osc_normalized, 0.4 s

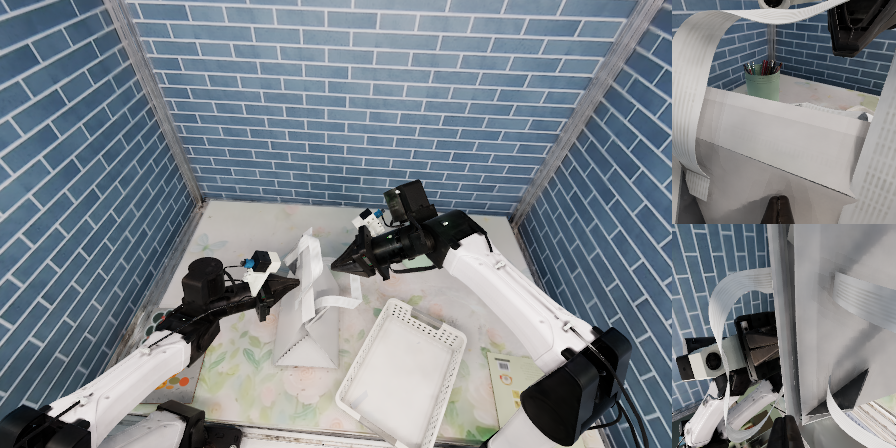R 281 25 302, -5 84 -54, 1 -54 -84, 0. L 280 121 225, 48 -86 -18, -87 -49 1, 0. Camera -82 6 816, 68 4 -73, 8 -100 1

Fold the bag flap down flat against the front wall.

[0.002, 0.138, -0.023, -0.001, 0.000, -0.005, 1.00, 0.000, 0.000, 0.000, 0.000, 0.000, 0.000, 1.00]
